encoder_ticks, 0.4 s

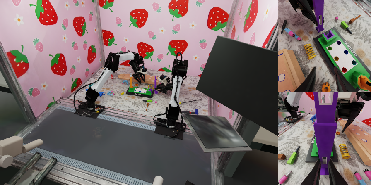R joints 4 114 59 -27 -71 -85, 322 -128 68, -1 95 -31, 100 2 3, 20. L joints -25 143 130 -81 40 97, 379 16 78, -32 -56 -77, -87 50 0, 45. Camera -871 -350 872, 78 25 -58, 30 -95 0
2091,3344,2715,1736,1236,1087,20,1768,3676,3528,1121,2498,3155,45

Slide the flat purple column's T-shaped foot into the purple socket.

2109,3343,2691,1792,1202,1133,0,1768,3676,3528,1121,2498,3155,45
